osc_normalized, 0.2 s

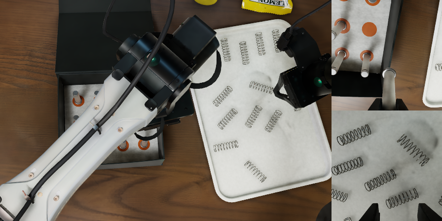R 395 -307 117, 10 24 -97, 46 -87 -17, 29. L 329 -62 169, 3 -12 -99, 22 -97 12, 10. Camera 158 1 872, 24 -10 -96, 0 -99 11

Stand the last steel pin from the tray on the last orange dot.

[0.111, -0.160, -0.110, -0.163, 0.068, -0.148, 0.34, 0.012, 0.018, -0.067, 0.030, 0.038, -0.021, 1.00]
